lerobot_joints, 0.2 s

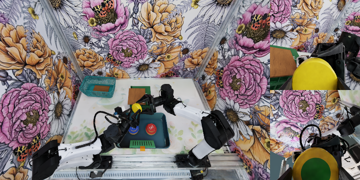R joints 30 93 56 27 -77 115, 242 26 273, -30 95 -5, -53 -21 -82, 68. L joints -62 58 18 48 -29 -24, 221 52 275, 83 -54 12, -53 -70 48, 63. Camera -133 47 886, 64 1 -77, -1 -100 -2
{"right_j1.pos": 29.8, "right_j2.pos": 93.4, "right_j3.pos": 56.2, "right_j4.pos": 27.3, "right_j5.pos": -77.5, "right_j6.pos": 115.2, "right_grip.pos": 73, "left_j1.pos": -62.3, "left_j2.pos": 57.9, "left_j3.pos": 18.3, "left_j4.pos": 48.0, "left_j5.pos": -29.1, "left_j6.pos": -24.1, "left_grip.pos": 68}

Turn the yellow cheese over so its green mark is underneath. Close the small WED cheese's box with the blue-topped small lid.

{"right_j1.pos": 29.5, "right_j2.pos": 93.3, "right_j3.pos": 56.2, "right_j4.pos": 27.0, "right_j5.pos": -77.7, "right_j6.pos": 114.9, "right_grip.pos": 88, "left_j1.pos": -62.6, "left_j2.pos": 57.5, "left_j3.pos": 18.0, "left_j4.pos": 47.9, "left_j5.pos": -29.5, "left_j6.pos": -24.0, "left_grip.pos": 59}
